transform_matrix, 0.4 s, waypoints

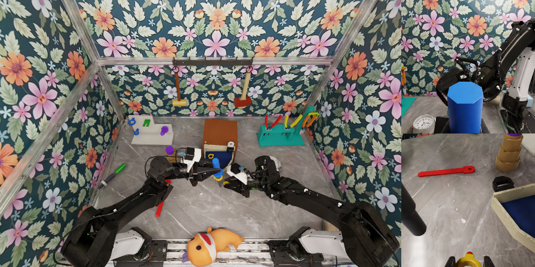R 228 -44 133, 17 86 -48, 97 -23 -6, 22. L 203 16 318, 0 -99 16, -100 0 -1, 20. Camera -119 66 889, 64 1 -77, 0 -100 -1
right matrix: 0.164 0.971 0.174 0.228 0.452 -0.231 0.862 -0.044 0.877 -0.063 -0.477 0.133; gripper: 0.022
left matrix: -0.009 -1.000 0.002 0.203 0.160 -0.003 -0.987 0.016 0.987 -0.009 0.160 0.318; gripper: 0.020

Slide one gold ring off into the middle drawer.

right matrix: 0.402 0.840 0.364 0.280 0.530 -0.537 0.656 -0.049 0.747 -0.071 -0.661 0.136; gripper: 0.000
left matrix: 0.005 -1.000 0.006 0.203 0.151 -0.005 -0.989 0.016 0.989 0.006 0.151 0.314; gripper: 0.000
